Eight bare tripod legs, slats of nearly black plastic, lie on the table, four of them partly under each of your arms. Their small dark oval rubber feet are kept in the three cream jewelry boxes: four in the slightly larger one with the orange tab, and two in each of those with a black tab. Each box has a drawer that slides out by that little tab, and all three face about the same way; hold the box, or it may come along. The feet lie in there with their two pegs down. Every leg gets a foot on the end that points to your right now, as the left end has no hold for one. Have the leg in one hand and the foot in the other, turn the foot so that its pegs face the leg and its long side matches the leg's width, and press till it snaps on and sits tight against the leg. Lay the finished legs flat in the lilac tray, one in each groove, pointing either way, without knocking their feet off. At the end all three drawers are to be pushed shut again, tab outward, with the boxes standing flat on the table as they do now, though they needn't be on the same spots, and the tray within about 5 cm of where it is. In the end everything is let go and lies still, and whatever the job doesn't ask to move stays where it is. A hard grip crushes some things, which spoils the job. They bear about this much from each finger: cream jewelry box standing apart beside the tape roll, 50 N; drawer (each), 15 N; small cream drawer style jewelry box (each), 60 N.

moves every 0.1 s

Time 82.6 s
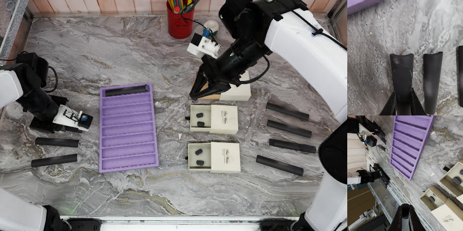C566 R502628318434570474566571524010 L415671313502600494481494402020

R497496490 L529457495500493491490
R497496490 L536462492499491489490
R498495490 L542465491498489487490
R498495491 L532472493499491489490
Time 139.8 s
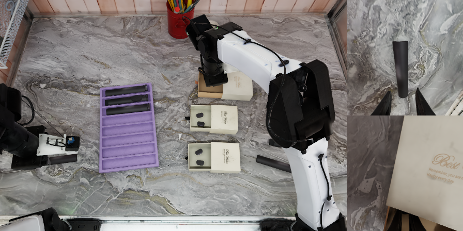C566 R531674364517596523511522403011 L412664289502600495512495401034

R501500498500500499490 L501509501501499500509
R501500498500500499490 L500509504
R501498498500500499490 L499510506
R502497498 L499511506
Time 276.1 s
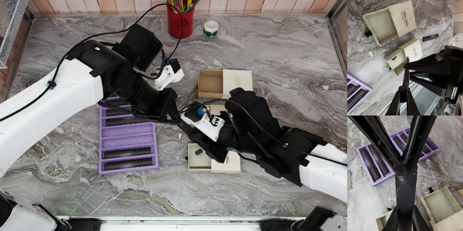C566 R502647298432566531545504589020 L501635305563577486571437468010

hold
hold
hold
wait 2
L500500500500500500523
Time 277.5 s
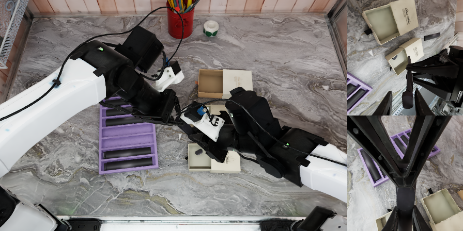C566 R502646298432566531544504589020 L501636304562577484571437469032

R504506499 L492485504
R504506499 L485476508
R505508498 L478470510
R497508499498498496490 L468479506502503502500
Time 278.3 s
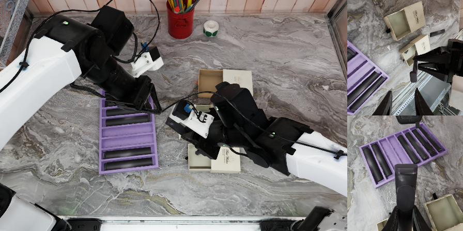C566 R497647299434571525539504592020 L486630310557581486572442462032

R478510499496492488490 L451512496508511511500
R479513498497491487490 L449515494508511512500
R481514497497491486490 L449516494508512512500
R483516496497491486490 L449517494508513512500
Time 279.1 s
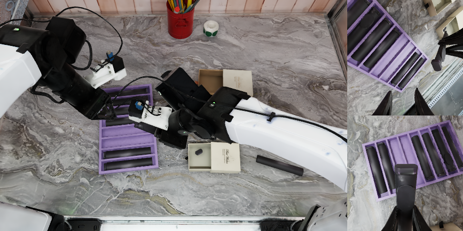C566 R480651299447584510522502597020 L457639310540591492571464439032

R484521495497491485490 L450516498511513511500
R485522495498491484490 L451516499511513510500
R485523495498490484490 L451516500512513510500
R486523494498490484490 L452516501512513510500
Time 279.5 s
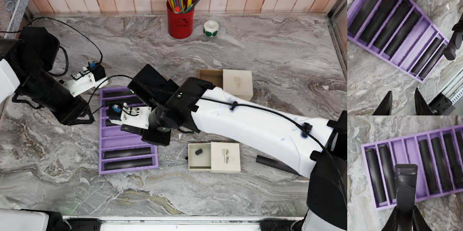C566 R472655300456590505513501599020 L442643310532595498567476430032

R487523495498491484490 L452516501512513510500
R488523494498491483490 L452516501512513510500
R487523494498490483490 L453516501512514509500
R489523494498490483490 L456515501511513509500
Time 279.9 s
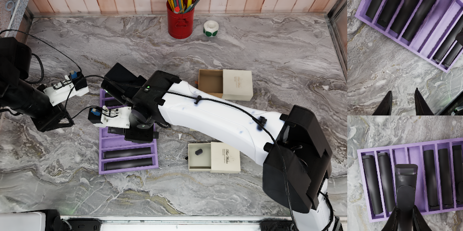C566 R464658301465594502504500600020 L427648310526596506561489421032

R498521493498493485490 L469511502508511507500
R503519492498494486490 L474509502508510506500
R505517492498495487490 L478508501507508505500
R500516494499495488490 L477509498506506504500
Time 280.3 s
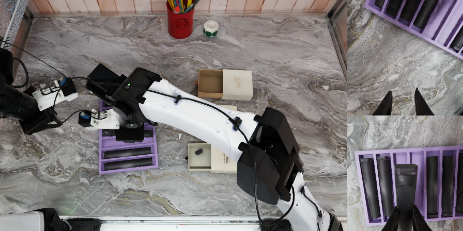C566 R461660301472596500499499600020 L419651311522597512554498416032

R501517493498495489490 L480507498505506504500
R504518492498496489490 L484506498504505503500
R506517492498496489490 L487505499503504503500
R506516493498497490490 L489505498503503502500
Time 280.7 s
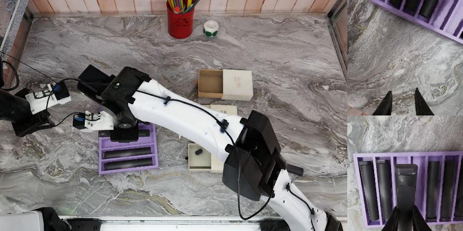C566 R459661301476597500496499600020 L414652312520597515550503414032

R504516493498497491490 L490506497502503502500
R505517493498497491490 L490506496502502502500
R505517493498497491490 L491506496502502501500
R506516493498497492490 L493504496
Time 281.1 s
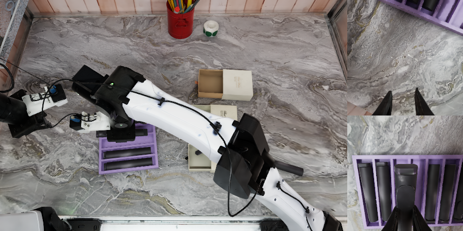C566 R457661301478598500494499600020 L411653312519597517548506413032

R508515493498498492490 L496503497
R509515493498498493490 L500502497
R507514494498499494490 L501502497
R506514494498499494490 L501502496
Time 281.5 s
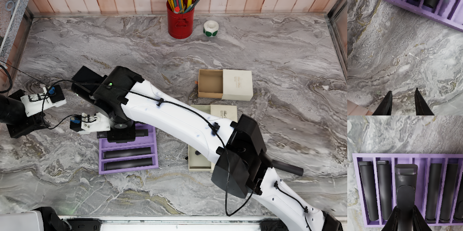C566 R458662300480598499493500600020 L411653312519597517547506412032

R506514495498499495490 L501503496
R504510496499499496490 L501502497
R502503498 L500501498
hold
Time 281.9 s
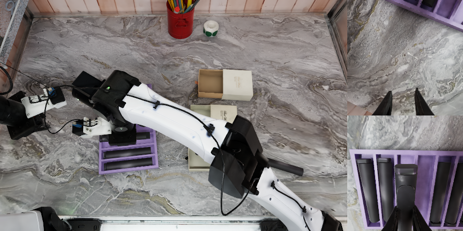C566 R459665299484599498492501600020 L411654311519597517548506412032

hold
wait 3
R501505502
R502510504499501500490
R502514504
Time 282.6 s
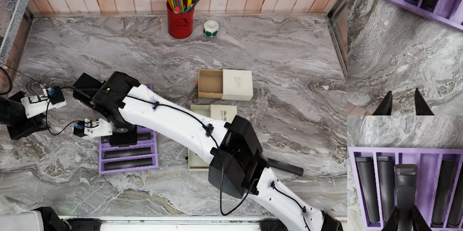C566 R460666299486599497492502600020 L411654311519597517548506412032

R501513505
R499510504
R499510504
R498508504
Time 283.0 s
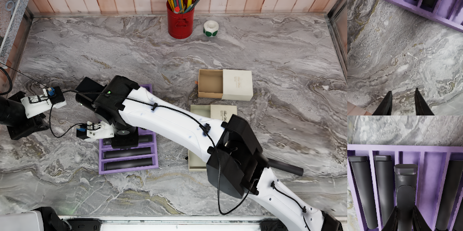C566 R460670298486599496492503600020 L411654311520597517548506412032

R498506504
R498507504
R498507504
R499507504
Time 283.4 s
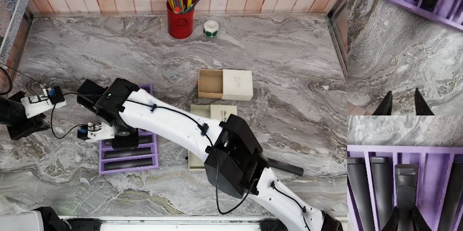C566 R460672299486599497492502600020 L411654311520597517548506412032

R499504503
R499501504
R499500504
R500500503
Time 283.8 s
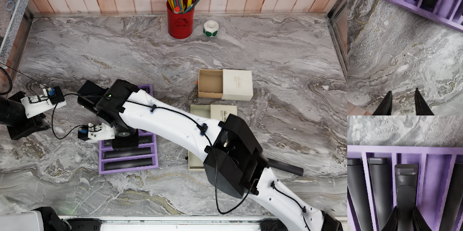C566 R460673299486599497492502600020 L411654311520597517548506412032

R500500503
R500499503
R500499503
R500499503
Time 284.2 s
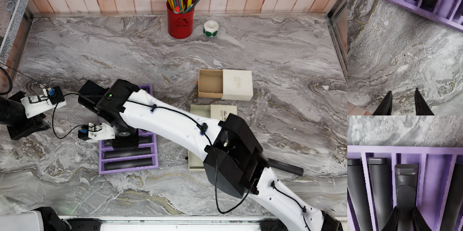C566 R460673299485599496492503600020 L411654311520597517548506412032

R500499502
R500499502
R500499502
R500499502
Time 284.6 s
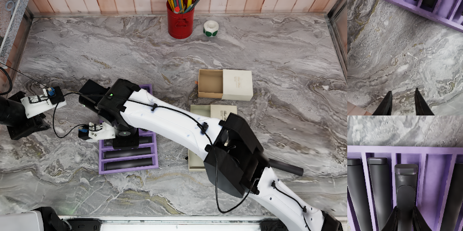C566 R460673299485599496492503600020 L411654311520597517548506412032

R500498502501500500514 L500500500500500500489
R500497502501500500507 L500500500500500500489
R500495502501500500506 L500500500500500500494
R501495500
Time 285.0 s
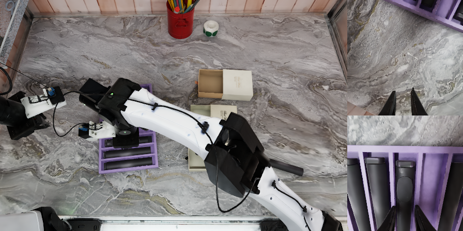C566 R460673300484599497493502600027 L411654311520597517548506412022

R500485498
R500475497
R506465496499504500500 L508501499
R516464493499508499500 L516501497
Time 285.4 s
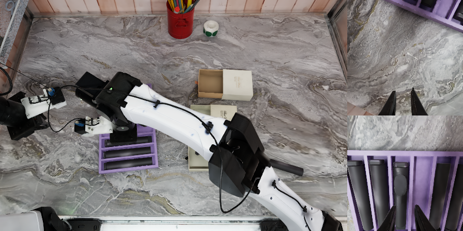C566 R459668301483598499494500600027 L411654311520597517548506412022

R525474491498516497500 L522501497
R526474491498522498500 L525499498
R523474494500527500500 L524500498
R521478496501529502500 L522501498
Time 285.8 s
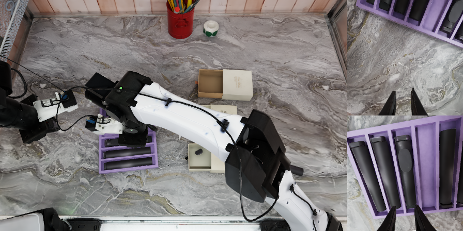C566 R468665298488599498512503599027 L419654309521596517546505412022

R523482496501531502500 L521501498500498502500
R523482497501531502500 L520501499500497503500
R522481499502532502500 L520501499500497503500
R523482499502532502500 L520501499500497503500
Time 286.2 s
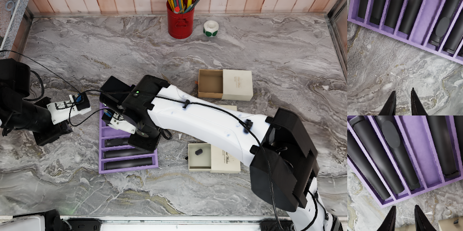C566 R476663297490600501540503592027 L428655307522596516546505411022

R524483498502532502500 L519502499500496503500
R524485497502532502500 L519502499500496503500
R522485498502532502500 L519501499500496503500
R521486498502531502500 L519501500501497503500
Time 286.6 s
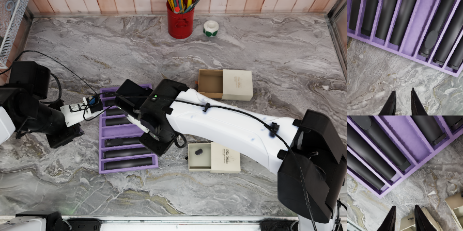C566 R484662297492600504562502579027 L434655306521597515546504411022

R521487499501531502500 L519501500501497503500
R523488498501532502500 L519501500501496503500
R524488498501532502500 L520501500501496503500
R525488497501532501500 L520501500502496502500
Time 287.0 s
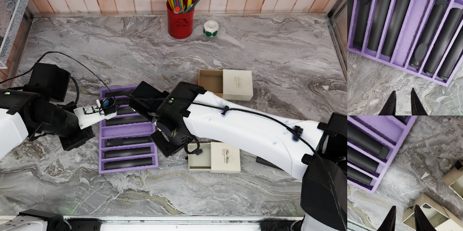C566 R491662297494600505582501558027 L442656305521597514545503411022

R525488497501532501500 L519501500502496502500
R525489497501531501500 L519501501502496502500
R527490497501531501500 L520500502502496503500
R527490497501531500500 L520501502502496503500
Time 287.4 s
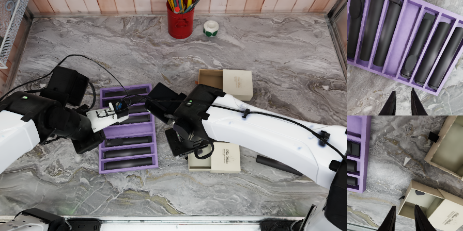C566 R501661297497600506596501529027 L450656302521597514545503411022

R526490497501532500500 L520501502502496503500
R526491497501532500500 L520502503502496503500
R528492496501531500500 L521502504502496503500
R529492496501531499500 L521502505502496503500
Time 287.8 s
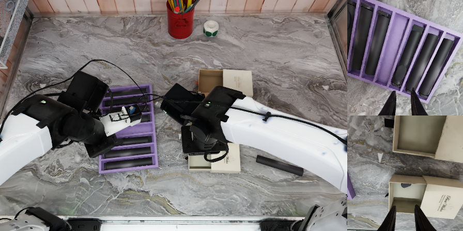C566 R510661297499600506600501499027 L457657300520597513545503411022

R528492496501531500500 L522500506503496502500
R528492497501531500500 L523498508504496502500
R528493496501531500500 L524497509504496501500
R528493496501531500500 L525497510505496501500
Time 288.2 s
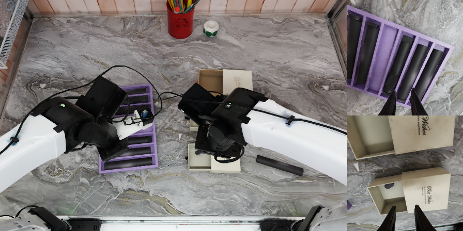C566 R520661297500600506596501470027 L464658298519597513546503411022

R528494495500531500500 L525497509504496501500
R529494495500531500500 L526497508504497501500
R529495495500531500500 L526496509505497501500
R528495493500530500500 L526497509505497501500
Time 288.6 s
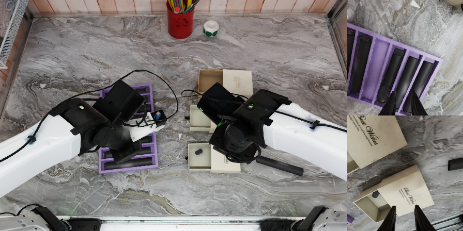C566 R530661297502600505583502444027 L471658297519597513546503411022

R528495493499530500500 L526497508505497501500
R528495493499530500500 L527497508504496501500
R528495492498530500500 L527498508504497501500
R527496490498529500500 L528498508505497501500
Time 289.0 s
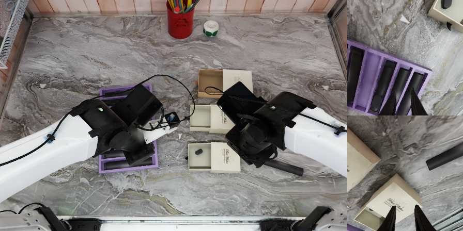C566 R540661297502600505563503422027 L479659296519597512546502411022

R526497489497529500500 L527498507505497501500
R526498489496529500500 L528498507505497501500
R528499488496530500500 L528497508505497501500
R530500487496530500500 L528498507505497501500
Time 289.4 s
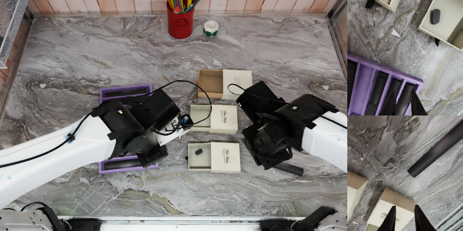C566 R550662296502600503537502407027 L487659295519597513546503411022

R530501486497529500500 L528498506504497501500
R529501487497529501500 L528499506504497500500
R528502488497528501500 L528499506504497501500
R527503489497528501500 L527500505504497501500
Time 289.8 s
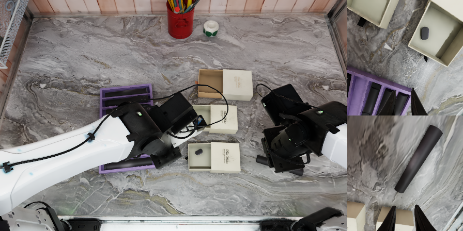C566 R562664293502600502508502400027 L495660294519597513546503411022

R525503490498528501500 L528500504505497501500
R523503491498526501500 L525500504504497501500
R515500493499519501500 L519499505504497501500
R512500494499516501500 L518499506504498501500
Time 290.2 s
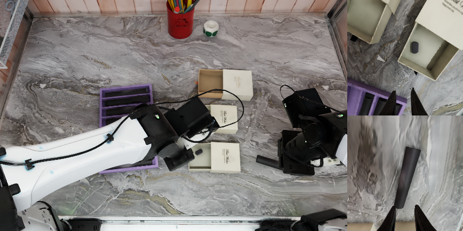C566 R570666291502600501483501401027 L501660294519597513547503412022

R509500494499514501500 L517500505504498502500
R510500494498513501500 L518500504504499502500
R506498495498509501500 L513501503504498502500
R503497496499506501500 L511501504504498502500
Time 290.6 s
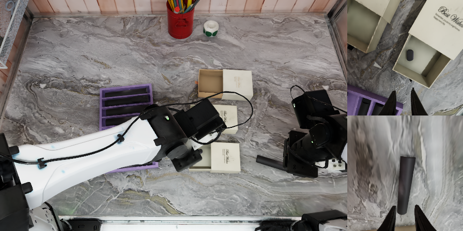C566 R574666290501600501473501404027 L505660293520597514547503412022

R501497495499505501500 L510501504504498502500
R501498495499505501500 L512501504504499502500
R502498495498505501500 L513501504504499502500
R502498495498505501500 L513500504504499502500
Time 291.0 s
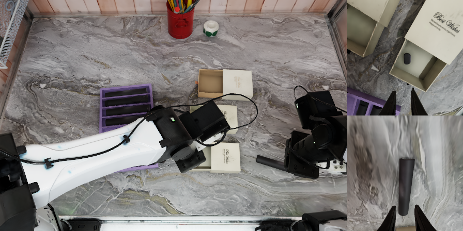C566 R575667290501600501469501405027 L508660293520597514547503412022

R501497495498504501500 L511500505504499502500
R499497495498502500500 L508500505503499503500
R499497495 L505501505503498503500
R499497495 L504501504503499503500
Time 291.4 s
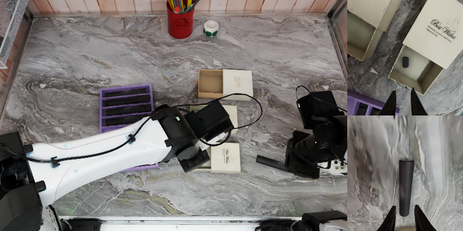C566 R576667290500600501467501406027 L509660293519597514547503412022

R499497495 L503501504504499502500
R499497495 L503501504504499502500
R499497495 L503501504503499502500
R499498497 L503501504
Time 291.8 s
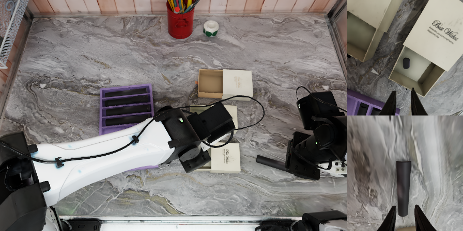C566 R576667288500600500466500406027 L510660293518597516548506412022

R499498499 L501500503
R499498501
R499498502
R499498502
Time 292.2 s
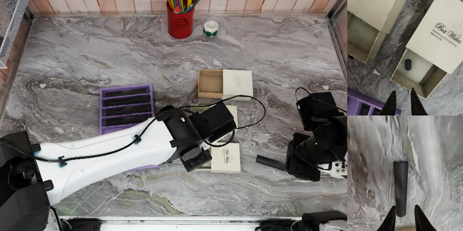C566 R576666288501600499466499406027 L510660294517597517548507413022

R500498503
R500499502
hold
hold
hold
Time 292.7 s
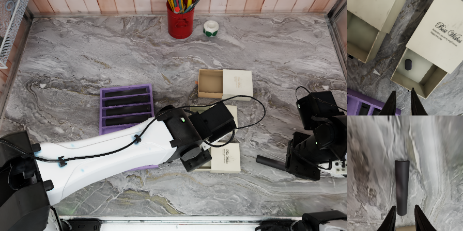C566 R576666288500600499466499406027 L510660294517597517548507413022

R500507502500500500516 L507507500499500501500
R500515503501500501516 L514516501498499502500
R499522503501500501508 L516524504
R499526501 L511527505
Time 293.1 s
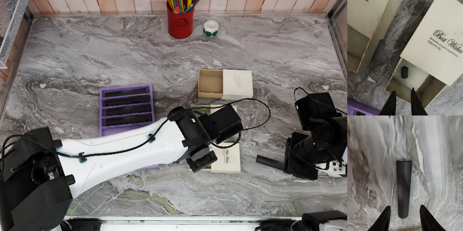C566 R575669289500600500466500406042 L513665294514598515548507413022

R499521501 L506519505
R500518503 L505511505
R500517503 L504508505
R500517500 L502508504
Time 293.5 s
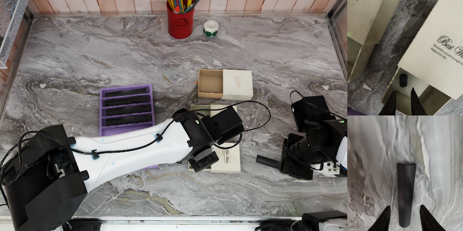C566 R575673290500600501466501406042 L515668295515598516548507413022

R500516499 L500510503
R500513498 L499510503
R500511498 L499511502
R501509497 L498511502
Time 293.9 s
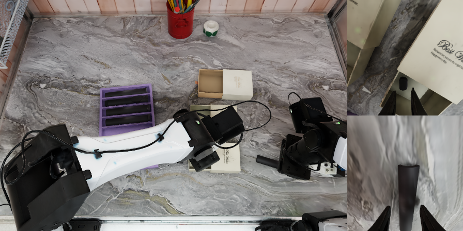C566 R575675291500600502466501406042 L515668295516597516548507413022

R501509496 L498511502
R501509495 L498512502
R501510495 L498514502
R501511495 L498516502
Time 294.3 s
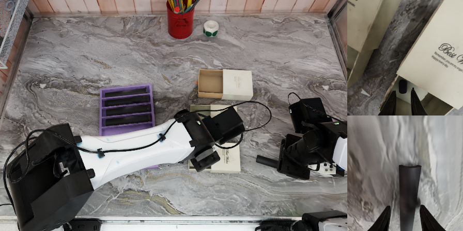C566 R575676291500600502466502406042 L516670296516597516548507413022

R501511495 L497517502
R501510495 L497515501
R500508495 L497512501
R500508495 L497509500
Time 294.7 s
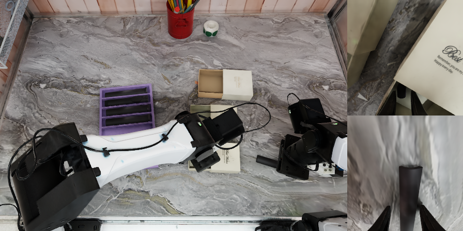C566 R575677291500600502466502406042 L516671296516597516548507413022

R501507494 L497508500
R501507494 L497508500
R501506495 L496509501
R500505497 L497508500
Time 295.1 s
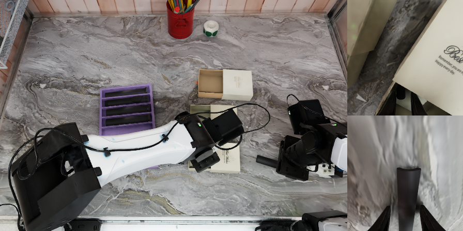C566 R575677290500600501466501406042 L516673296515598516548507413022

R500505497 L497506500
R501505497 L498502501
R501505497
R500505497 L499501501
R500505497
R500505497
R500505497
R501505497
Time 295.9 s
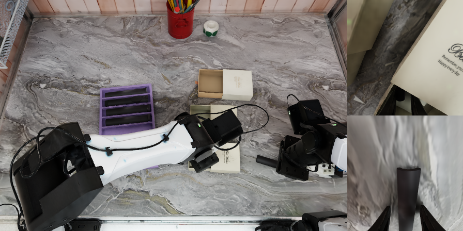C566 R575677290500600501466501406042 L516673296515598515548506413022

R501505497
R500505497
R500505497
R500505497
R500505497499500500460 L499501501500500500479
R500505497499500500460 L499500501500500500479
R501505498499500499479 L498500500500500501490
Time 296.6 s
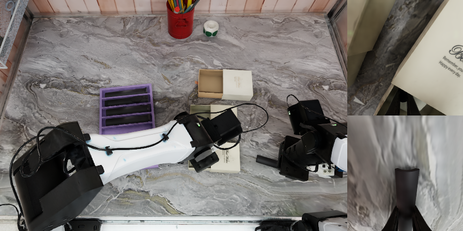C566 R575677290499600501466501406020 L516673296516598515549506413011

R501504497499500499481 L498500500500500501490
R501504497499500499481 L498500500500500501490
R502504497499501499481
R502504498
R502504498
R501504498 L498499499
R501504498 L498497499
R501493498 L496483496
R502482498 L495468493
R498469498499497498490 L493451490
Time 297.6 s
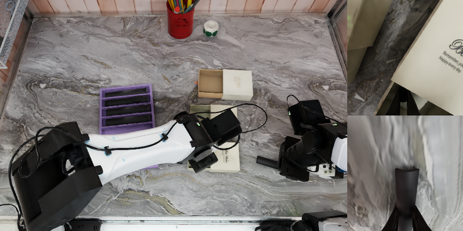C566 R575676289499600500466500406020 L513673295512598514548506413011

R493456502500493497490 L495436489
R490459502500485495490 L499430495498497493490
R491467498499480492490 L497434499494493490490
R492474494498477490490 L492447501488488488490
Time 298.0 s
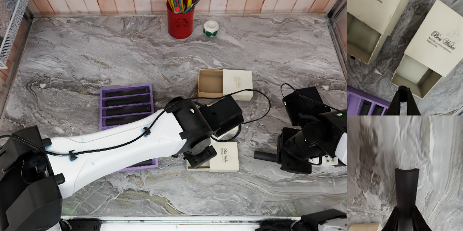C566 R569665292501600502481502402020 L511657296513598513552504414011

R492474496498475489490 L487457503484484487490
R491473501500475489490 L489460502482483484490
R490473503500474489490 L494458501482484481490
R490477502500474488490 L497455501483484479490
